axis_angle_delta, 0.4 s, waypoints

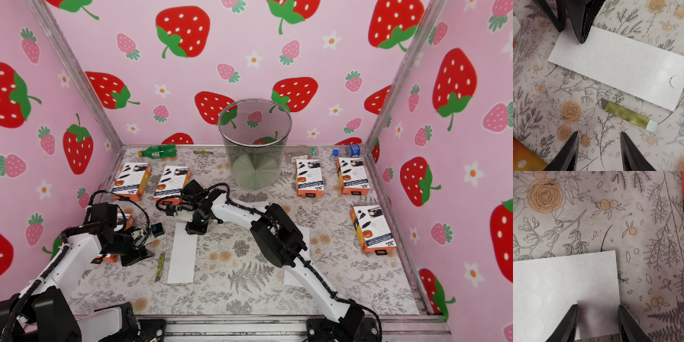R 332 177 17, 5 50 -87, 100 -8 1, 41. L 224 287 81, 27 -33 -90, -91 -41 -12, 42. Camera -116 -57 885, 63 0 -77, -1 -100 0

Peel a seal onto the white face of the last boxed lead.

right position: -0.1 -0.3 -0.5; rotation: -0.84 0.51 -0.20 1.2; gripper: 4.2
left position: -5.0 -9.6 -2.9; rotation: -0.11 -0.19 -0.98 20.8; gripper: 4.2
